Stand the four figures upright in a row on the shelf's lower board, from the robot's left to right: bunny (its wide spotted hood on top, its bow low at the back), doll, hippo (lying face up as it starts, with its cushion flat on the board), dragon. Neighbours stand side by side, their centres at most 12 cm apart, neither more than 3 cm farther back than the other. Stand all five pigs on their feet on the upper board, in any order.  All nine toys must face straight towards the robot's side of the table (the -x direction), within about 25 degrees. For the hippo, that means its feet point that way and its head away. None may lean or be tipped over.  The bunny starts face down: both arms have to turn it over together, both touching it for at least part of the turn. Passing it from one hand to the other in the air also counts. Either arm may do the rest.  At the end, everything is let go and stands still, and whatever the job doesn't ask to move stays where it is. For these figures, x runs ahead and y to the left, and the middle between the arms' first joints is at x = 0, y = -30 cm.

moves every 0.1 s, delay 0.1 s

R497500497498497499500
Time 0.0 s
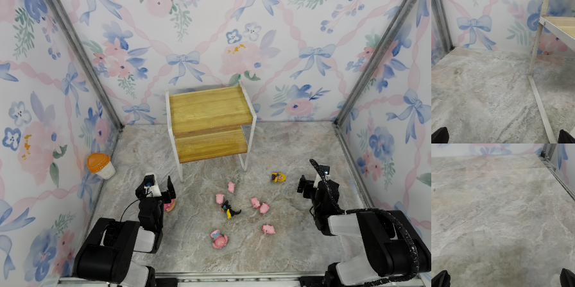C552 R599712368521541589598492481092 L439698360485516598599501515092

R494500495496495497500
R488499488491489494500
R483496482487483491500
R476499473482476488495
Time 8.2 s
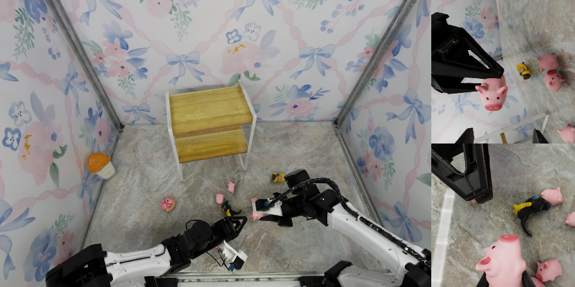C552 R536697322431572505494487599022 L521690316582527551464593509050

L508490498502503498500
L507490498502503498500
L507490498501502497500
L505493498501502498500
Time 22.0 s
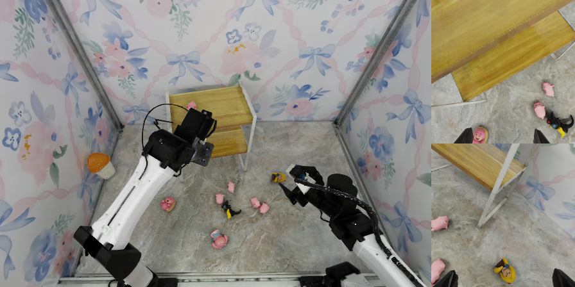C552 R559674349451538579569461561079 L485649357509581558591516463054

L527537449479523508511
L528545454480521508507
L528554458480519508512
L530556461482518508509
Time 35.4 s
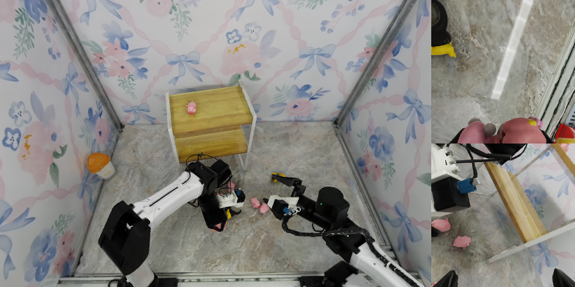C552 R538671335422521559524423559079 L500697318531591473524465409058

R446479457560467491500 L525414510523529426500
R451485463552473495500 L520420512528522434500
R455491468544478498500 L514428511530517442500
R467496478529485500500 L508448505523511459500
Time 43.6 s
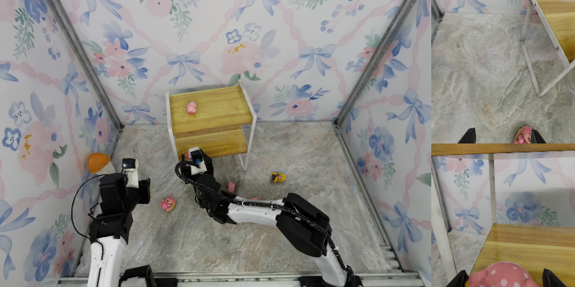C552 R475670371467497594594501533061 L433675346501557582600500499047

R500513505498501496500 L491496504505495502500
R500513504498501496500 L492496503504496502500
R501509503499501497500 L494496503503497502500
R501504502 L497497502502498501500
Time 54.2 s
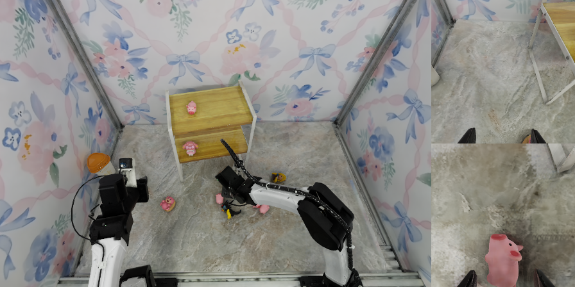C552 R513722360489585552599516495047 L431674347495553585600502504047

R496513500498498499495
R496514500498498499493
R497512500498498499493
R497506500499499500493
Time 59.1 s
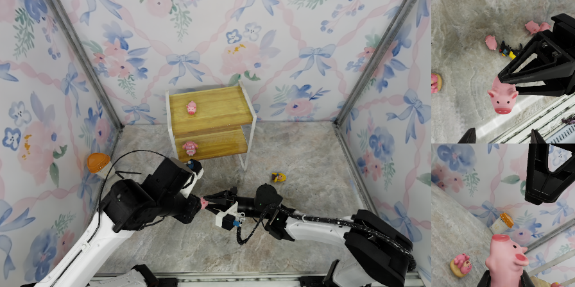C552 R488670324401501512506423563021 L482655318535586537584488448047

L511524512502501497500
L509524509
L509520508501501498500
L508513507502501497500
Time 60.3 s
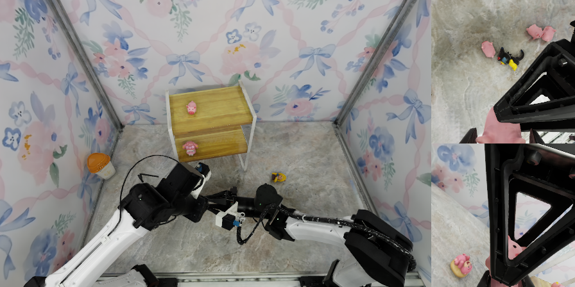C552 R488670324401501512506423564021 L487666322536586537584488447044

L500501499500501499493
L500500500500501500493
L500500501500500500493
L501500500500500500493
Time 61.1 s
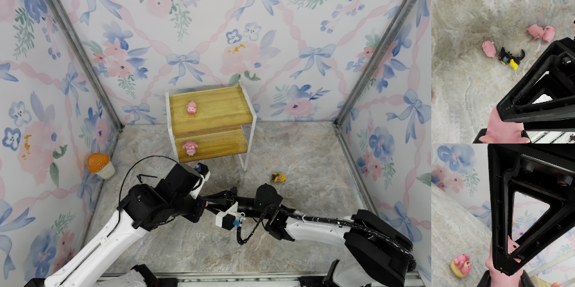C552 R488670324401501512507423564021 L486667322536585537584488447028

L501500500500500500495
R500500500500500500523 L501500500500500500506
R500500500500500500523
R500500500500500500514
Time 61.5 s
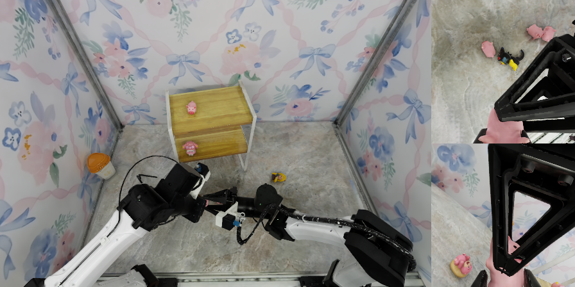C552 R488670324401501512507423564036 L486667322537585537584487447028

hold
R503500501
R507500502
R516500502499501499500
R524499500
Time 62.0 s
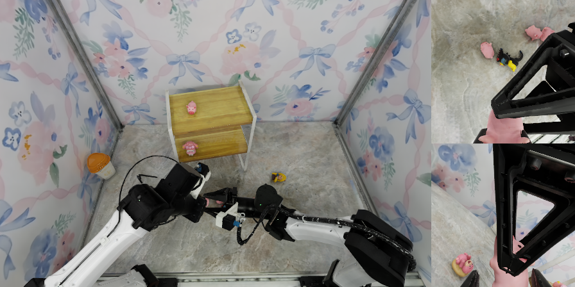C552 R488671324401502511506424564043 L487666322537585537584487447028

R532500502493503497500 L496496507502497501500
R534502503487505495500 L494491514505495501500
R532513508475509489500 L490478529512489500500
R530525512465513484500 L487465543519485500500
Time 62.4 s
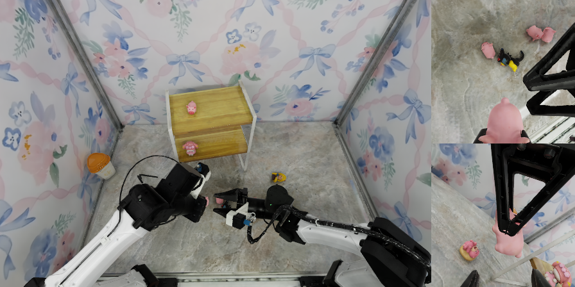C552 R497672324401507516506428569043 L486666323536585539584488447028

R530537515457518479500 L482451559527478499500
R531542517453522477500 L478444567531474498500
R534538518453527476500 L475439572534470498500
R537536517453530475500 L473434574535468497500
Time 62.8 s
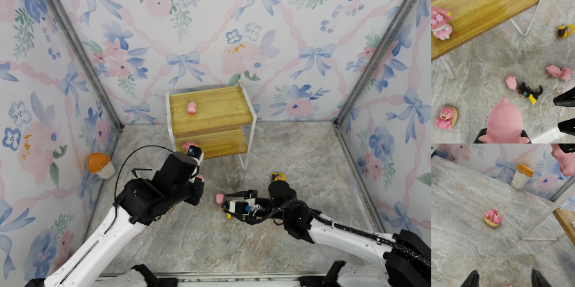C552 R506682328408533524508458590043 L482655337527574562592498462028

R542535516453533474500 L475435574533469495500
R545535514454536473500 L477437572531472494500
R547536514455538471500 L483451569524479495500
R548537512456539469500 L489462566518486496500
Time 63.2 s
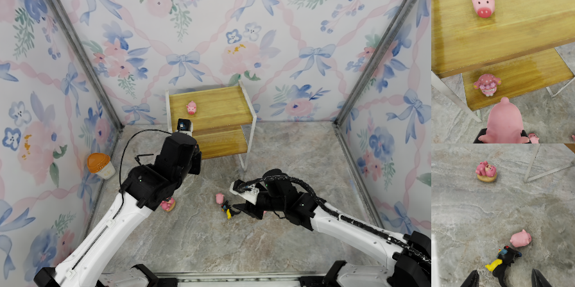C552 R516690333428564528532494595043 L477641358509553584599503487028

R550534512458541467500 L491474559513491497500
R552530511461542466500 L492482551510494498500
R548527514465541467500 L493489537508497498500
R545525516469539467500 L495493527507498498500
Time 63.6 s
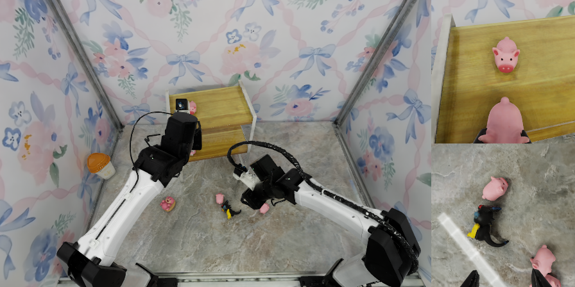C552 R526699340461590519567513573043 L475638375500545589600502499028

R535525517476533472500 L497498517506499498500
R528526517481526476500 L498503511504500499500
R522522508487517483500 L498510508
R516517504491510489500 L496510506501500501500
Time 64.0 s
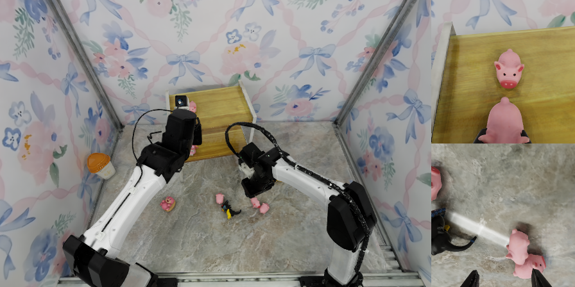C552 R533708347489599504588508546043 L475639379500542591600501500028

R513508499495505493500 L496505505
R509500500497503496500 L495507502
R506497501498502497500 L495507501
R506497502 L494507500
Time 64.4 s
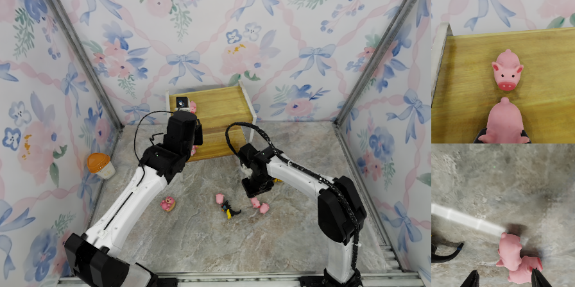C552 R535711348495600501591504541043 L475640381501540592600500499028

R506498501 L494507500497499502500
R506499501 L494507499497499502500
R505500500 L494507499497499502500
R503500500 L494507499497500502500
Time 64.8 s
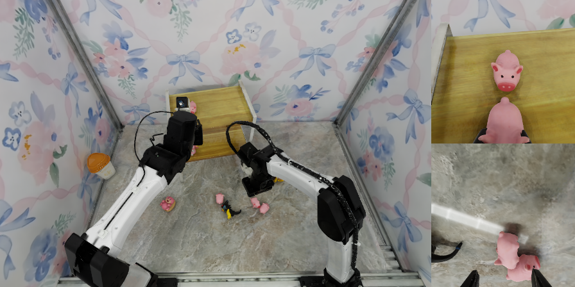C552 R535711348496600500592504540043 L475640381501540592600500499028

R502500499 L494507499497500502500
L495507499497500502500
L496507499497499502500
L498507498497500502500
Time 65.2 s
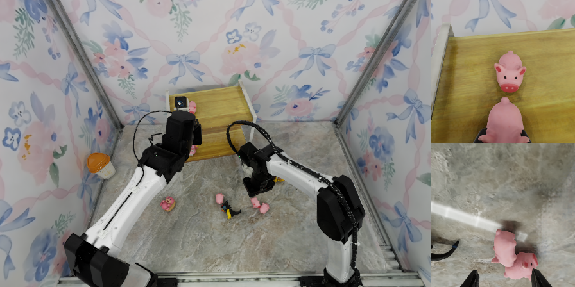C552 R536711348497600499592503540043 L474640381501540592600500499028

L498506498
L498506498
L498506498
L499506498
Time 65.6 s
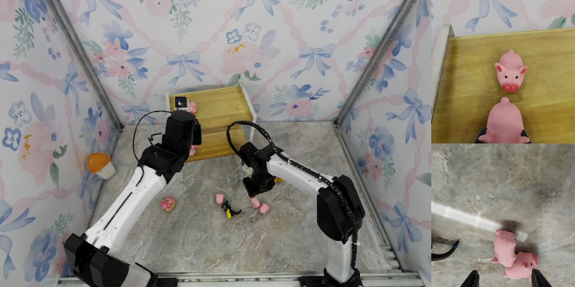C552 R536711348497600499592503539043 L474640381501540592600500499028

L499505499
L500505499
L500504499
L500504499
L500504499
L500504499
L500504499
L500504500
L500504500
L500504500
L500504500
L500504500
L500502500
L500501500
L500501500499499500514
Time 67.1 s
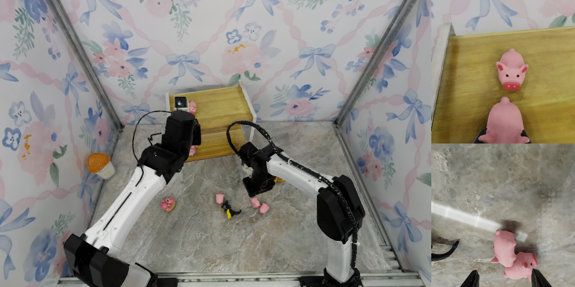C552 R536711348497600499592503539043 L474640381500541591600501499028

L500501500500500500514
L501498502501500499509
L504494504503501498500
L505492502503501498500
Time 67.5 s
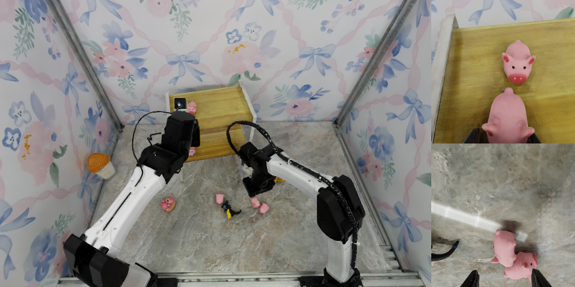C552 R536711348497600499592503539043 L472642380498544590600503501040

L505491499503501498500
L505486491503501498500
L505481483503500498500
L506476469502501496500
L508471457502503495500
L518479450501509486505
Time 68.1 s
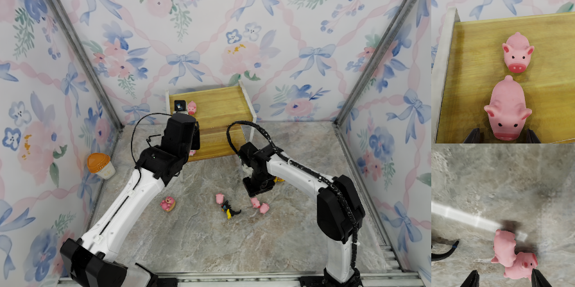C552 R536711348497600499592503539043 L473642375499547588600503500041

L526485450502513477505
L537499453501518467500
L547508456499521459500
L548511463498521459500
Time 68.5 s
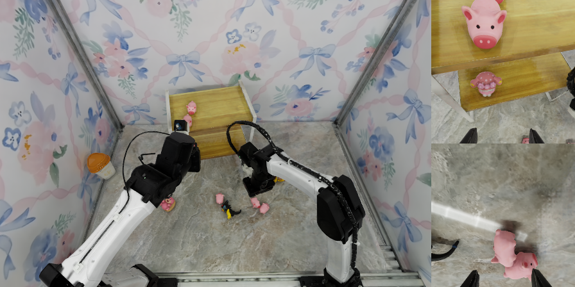C552 R536711348497600499592503539043 L477651357515558580599491489045

L548506469499519460500
L539490482504514467500
L530479491508509474500
L523464503513505480500
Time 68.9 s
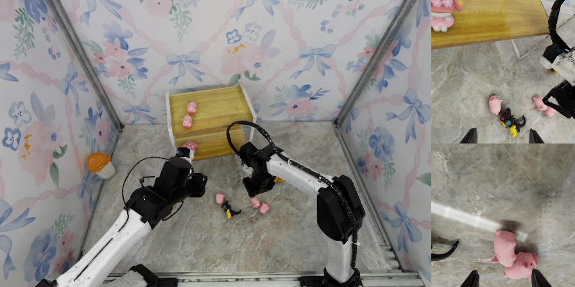C552 R536711348497600499592503539043 L485670344539566564592465481045

L518457509515503483500
L516454512517502485500
L514454512517502487500
L513455511517502488500
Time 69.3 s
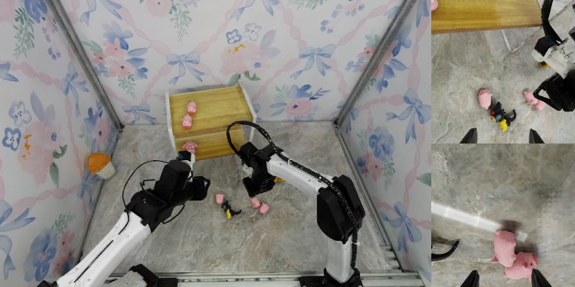C552 R536711348497600499592503539043 L487671342544565562589459480045

L512456512516501488500
L511458512516501489500
L510465512513500491500
L509472511511500493500
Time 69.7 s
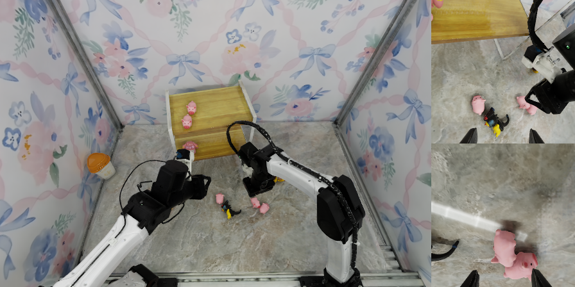C552 R536711348497600499592503539043 L488666343547559565587456477045

L508478509509500494500
L506481508507500496500
L503486506505500497500
L501491504503500498500
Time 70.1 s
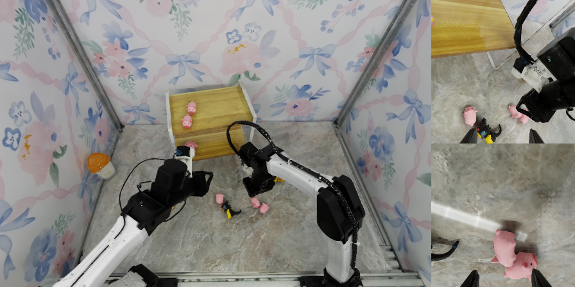C552 R536711348497600499592503539043 L490661345550553569584453474045

L500498502
hold
L499503499
L499503499
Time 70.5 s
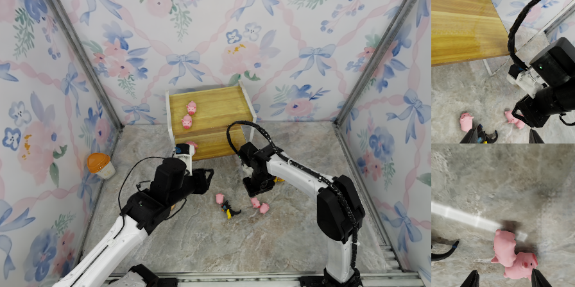C552 R536711348497600499592503539043 L490659345551550570584453472045

L499503499
L499503499
L500503499
L500503499
L499503499
L499503499
R497507504502497502505 L499503499
R493514507504494503505 L500503499
R495525505503494502500 L499503499
R497532500501495500500 L500502500
R499534497499496499500
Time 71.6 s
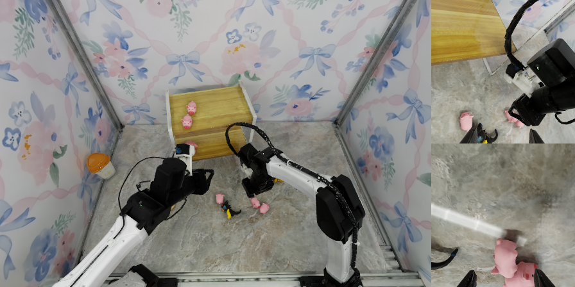C552 R535714349496600501591503542047 L490659345551550569584453472045

R500533496498497499500
R500527496499498499500
R500521496
R500515497499498499500
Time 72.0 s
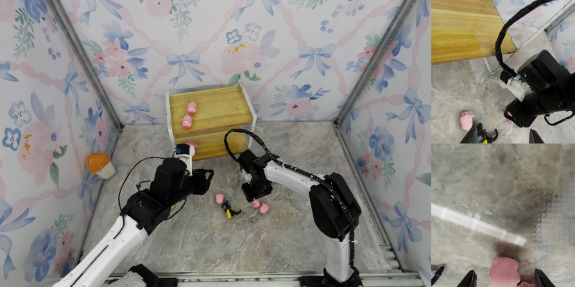C552 R536722348497600500590503543047 L490659345551550569584453473045

R500513497
R500511497
R500510496
R501508496
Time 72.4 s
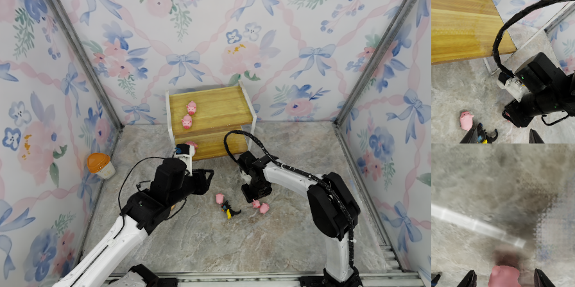C552 R536724348496600500590503543047 L490659345551550569584453473045

R502508496
R502508495498498499495
R502508495498498499495
R502507495498498499493
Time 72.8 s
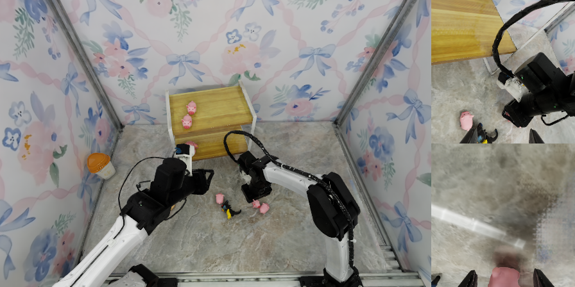C552 R536725348496600500590503543044 L490659345551550569584453473045

R501505497499499499493
R500502499500499499493
R500500500500500500493
R500499500500500500493
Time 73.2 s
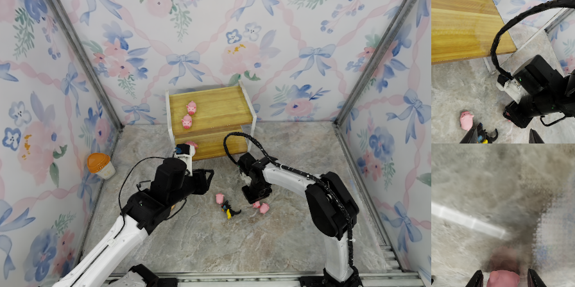C552 R536726348497600499590503544035 L490660345551551569584453473045

R500499500500500500493
R500499500500500500493
R500499500500500500493
R500499500500500500493
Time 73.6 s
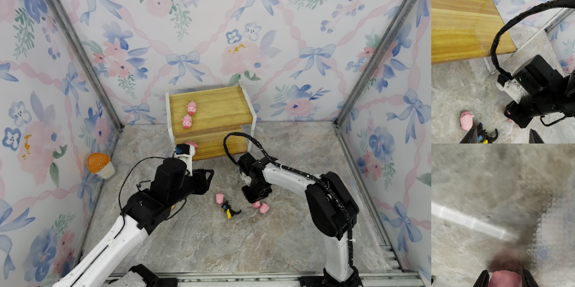C552 R536726348497600499590503544025 L490660345551551569584453473045

R500500500500500500493
R500499500500500500493
R500500500500500500495
R500497500500500500506 L505499499499500499500
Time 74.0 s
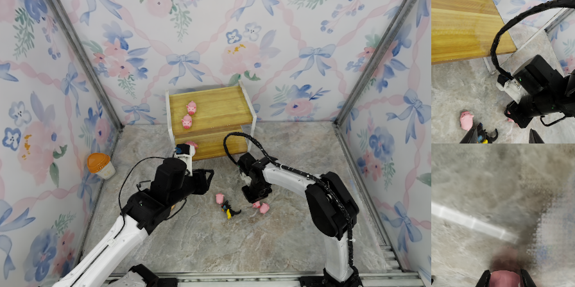C552 R536726348497600499590503544023 L490660345551551569584453473045

R500494500 L510499498498501498500
R499485500500501501500 L523496496496501494500
R498475501501502502500 L535492494494502491500
R493459500502510508500 L541488496494501489500
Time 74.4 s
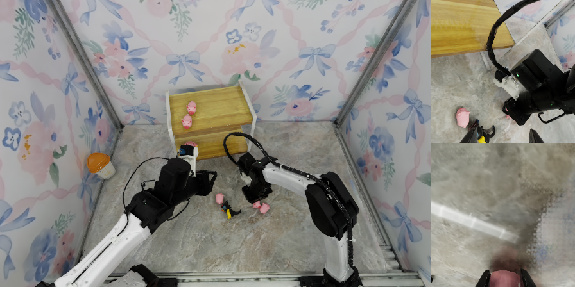C552 R537726347498600498590503544023 L494662344553553566583451472045

R488445499503518514500 L541484501495500487500
R479430497503531526500 L530486506497498489500
R472422496502541535500 L521487508499497491500
R468419499497546542500 L512486507501497493500
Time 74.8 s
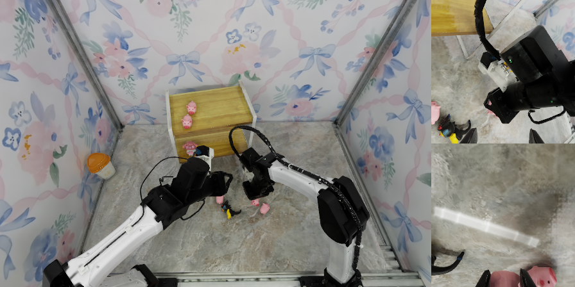C552 R533713346486599501595513530023 L506663343559555560578444474045

R465421502491548546500 L507484505502498494500
R462421511486544549500 L505483505503498495500
R461418516483540551500 L504484504503498495500
R467422521484532546500 L504485504503498496500
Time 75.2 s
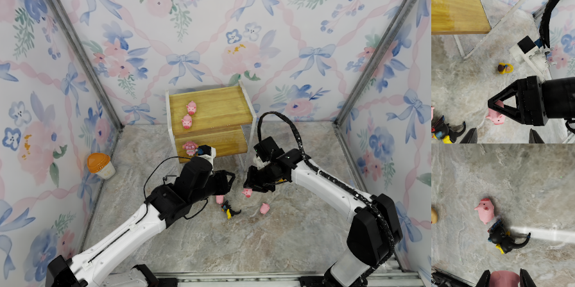C552 R524692347450586510585551485023 L508663343559554560578442475045

R473424523487525541500 L503486503503498496500
R481437521493516531500 L503488503502499497500
R486445519499510523500 L501492502
R490456513503505516500 L501496501
